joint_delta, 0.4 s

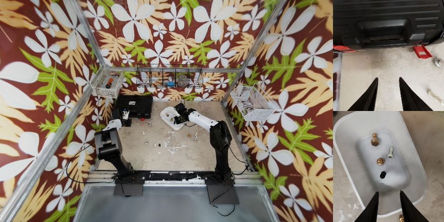R joints 32 119 95 -41 5 9, 426 -45 90, 40 15 -91, 38 -93 1, 45. L joints 17 99 62 -21 12 18, 411 393 80, 55 -5 -83, -9 -100 0, 45. Camera -116 66 895, 63 -1 -78, 0 -100 1

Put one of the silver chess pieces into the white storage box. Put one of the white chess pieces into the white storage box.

R492326308545522543501 L438397414453457450501
